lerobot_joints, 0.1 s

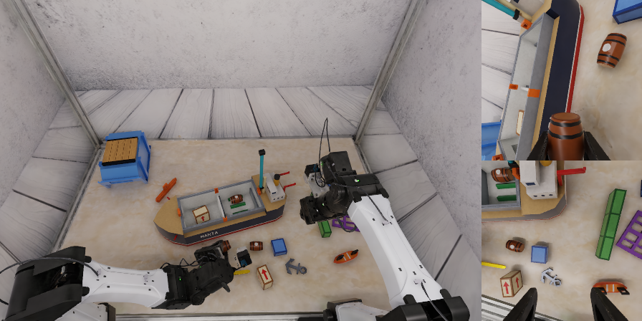R joints 7 70 69 -69 -7 -5, 255 -254 195, 33 16 -93, 23 -97 -9, 56. L joints -75 88 36 6 -44 23, 206 5 85, 81 -30 -51, -59 -33 -74, 29. Camera -136 -49 865, 66 -1 -75, -2 -100 -1
{"right_j1.pos": 7.2, "right_j2.pos": 70.2, "right_j3.pos": 69.2, "right_j4.pos": -69.0, "right_j5.pos": -6.8, "right_j6.pos": -4.9, "right_grip.pos": 60, "left_j1.pos": -74.8, "left_j2.pos": 87.8, "left_j3.pos": 35.6, "left_j4.pos": 6.2, "left_j5.pos": -44.3, "left_j6.pos": 22.7, "left_grip.pos": 32}

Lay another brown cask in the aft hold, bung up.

{"right_j1.pos": 13.6, "right_j2.pos": 74.5, "right_j3.pos": 74.1, "right_j4.pos": -73.3, "right_j5.pos": -11.2, "right_j6.pos": 3.9, "right_grip.pos": 61, "left_j1.pos": -76.1, "left_j2.pos": 87.5, "left_j3.pos": 32.1, "left_j4.pos": 17.7, "left_j5.pos": -46.4, "left_j6.pos": 35.0, "left_grip.pos": 20}
